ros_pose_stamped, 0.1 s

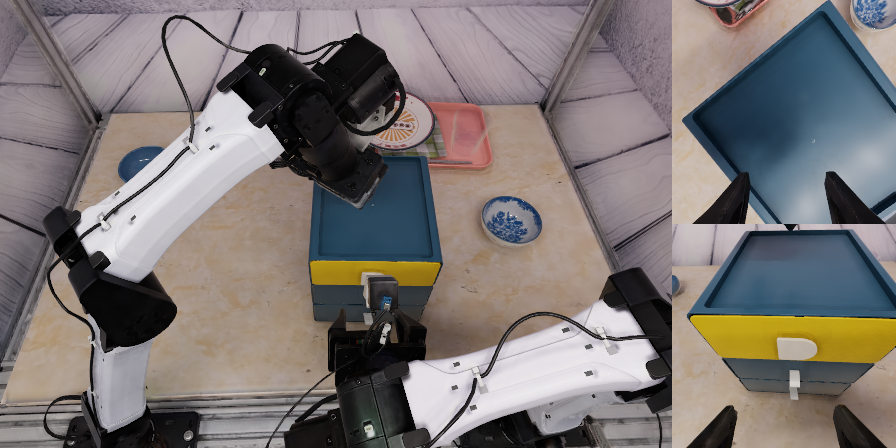R 107 -62 200, 89 2 -45, 0 -100 -4, 67. L 282 -44 273, 33 -27 -90, -63 -78 0, 53. Camera -117 -8 747, 57 -2 -82, -3 -100 0
right_pose: {position: {x: 0.1070, y: -0.0621, z: 0.1998}, orientation: {x: -0.852, y: 0.009, z: -0.524, w: 0.016}}
right_gripper: {position: 0.0667}
left_pose: {position: {x: 0.2819, y: -0.0442, z: 0.2732}, orientation: {x: 0.919, y: -0.327, z: 0.207, w: 0.075}}
left_gripper: {position: 0.0530}

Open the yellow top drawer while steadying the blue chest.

right_pose: {position: {x: 0.1091, y: -0.0672, z: 0.2046}, orientation: {x: -0.843, y: -0.006, z: -0.538, w: -0.001}}
right_gripper: {position: 0.0661}
left_pose: {position: {x: 0.2803, y: -0.0429, z: 0.2729}, orientation: {x: 0.919, y: -0.328, z: 0.206, w: 0.073}}
left_gripper: {position: 0.0520}
